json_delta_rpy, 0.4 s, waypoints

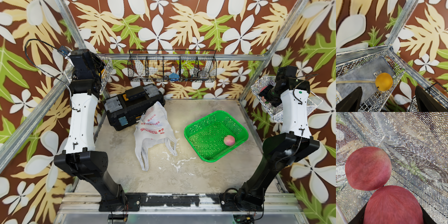R 462 -506 294, 48 -40 -78, -77 -62 -15, 55. L 503 441 482, 85 51 -14, 51 -72 48, 76. Camera -50 65 802, 63 0 -77, 0 -100 0

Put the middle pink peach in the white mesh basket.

{"right": {"position": {"x": 0.9, "y": 0.0, "z": 1.9}, "rotation": {"roll": 0.0, "pitch": -0.5, "yaw": -0.1}, "grip": 0.85}, "left": {"position": {"x": -0.1, "y": 0.0, "z": 0.0}, "rotation": {"roll": -0.1, "pitch": 0.1, "yaw": 0.0}}}
